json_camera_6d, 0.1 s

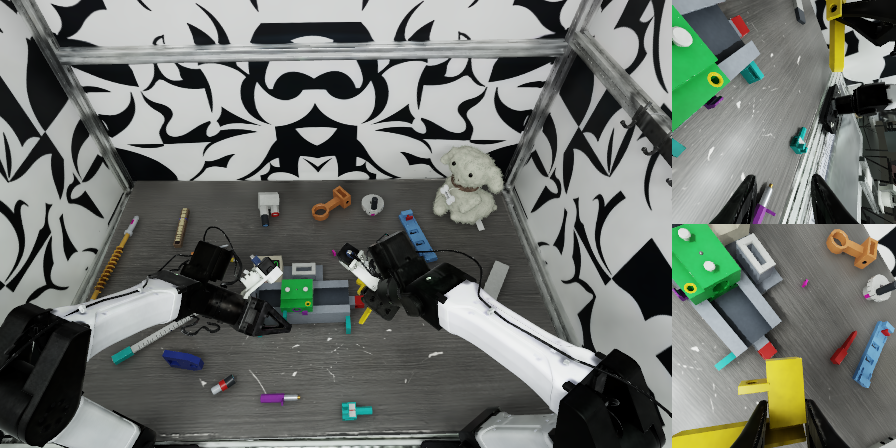R 81 127 812, -22 11 97, 59 -77 23, 26. L -109 203 797, 86 40 32, 39 -11 -91, 37. Camera 861, 0 -64 -77
{"right": {"position": [0.081, 0.127, 0.812], "rotation": [-0.774, -0.625, -0.107, 0.593, -0.773, 0.227], "gripper": 0.026}, "left": {"position": [-0.109, 0.203, 0.797], "rotation": [0.330, -0.909, 0.256, 0.391, -0.115, -0.913], "gripper": 0.037}}

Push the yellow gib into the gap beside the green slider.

{"right": {"position": [0.073, 0.134, 0.796], "rotation": [-0.599, -0.768, -0.227, 0.761, -0.634, 0.138], "gripper": 0.011}, "left": {"position": [-0.103, 0.193, 0.793], "rotation": [0.327, -0.919, 0.223, 0.362, -0.096, -0.927], "gripper": 0.036}}
